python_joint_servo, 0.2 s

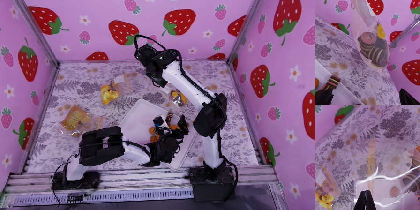R joints 39 114 119 -72 25 74, 400 -83 244, 54 -13 -83, -58 -77 -27, 2. L joints -80 122 61 54 -65 -44, 228 -143 149, 96 -27 -5, -18 -76 62, 91. Camera -182 -36 913, 54 -4 -84, -4 -100 2
right.servo_j([0.685, 1.984, 2.069, -1.263, 0.438, 1.291])
right.gripper.move(0.002)
left.servo_j([-1.396, 2.131, 1.065, 0.949, -1.129, -0.771])
left.gripper.move(0.091)

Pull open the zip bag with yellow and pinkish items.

right.servo_j([0.685, 1.984, 2.069, -1.263, 0.438, 1.288])
right.gripper.move(0.000)
left.servo_j([-1.415, 2.193, 1.133, 1.038, -1.221, -0.712])
left.gripper.move(0.092)
